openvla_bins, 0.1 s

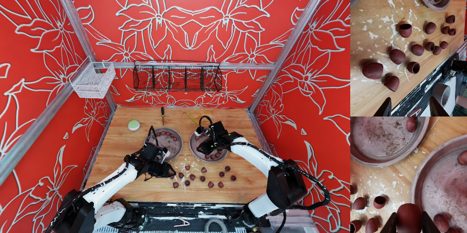R 147 188 832, -50 37 78, 72 -33 62, 29. L -23 299 741, 69 47 55, 71 -29 -65, 48. Camera 861, 1 -66 -75

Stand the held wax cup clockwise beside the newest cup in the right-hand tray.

131 128 132 127 132 119 61 130 132 128 137 131 139 124
